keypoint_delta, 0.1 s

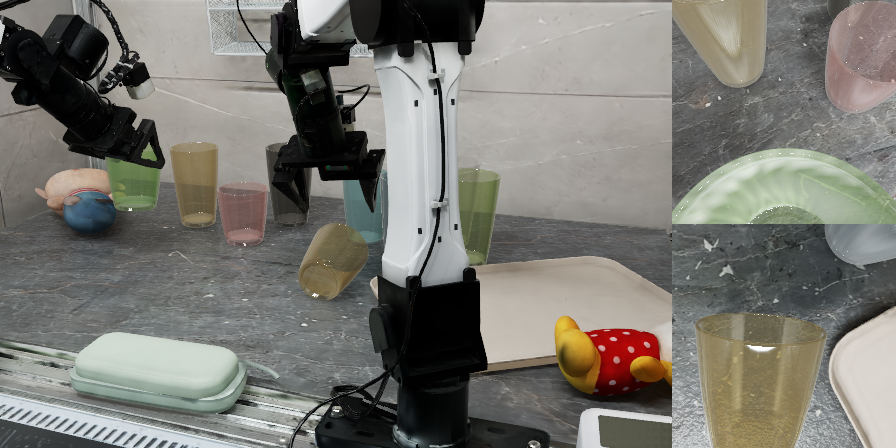R 1 270 920, 20 92 34, 96 -10 -27, 91. L -300 241 1052, 39 68 62, 84 0 -54, 83. Camera 403, 0 31 95, 100 0 0

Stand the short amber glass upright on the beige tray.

R503499515483508472492512467 L473490500460497533524498483
